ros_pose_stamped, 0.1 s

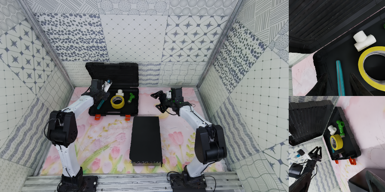R 438 -136 191, 53 67 -52, -35 -39 -85, 87. L 566 224 144, 76 -4 -65, -39 -83 -40, 35. Camera -89 -39 894, 63 -3 -78, -3 -100 2
right_pose: {position: {x: 0.4384, y: -0.1360, z: 0.1913}, orientation: {x: -0.819, y: 0.298, z: -0.153, w: 0.466}}
right_gripper: {position: 0.0868}
left_pose: {position: {x: 0.5656, y: 0.2240, z: 0.1435}, orientation: {x: -0.869, y: 0.270, z: -0.403, w: 0.103}}
left_gripper: {position: 0.0347}

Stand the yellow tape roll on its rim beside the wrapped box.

right_gripper: {position: 0.0870}
left_pose: {position: {x: 0.5404, y: 0.2006, z: 0.1078}, orientation: {x: -0.912, y: 0.157, z: -0.377, w: -0.022}}
left_gripper: {position: 0.0461}
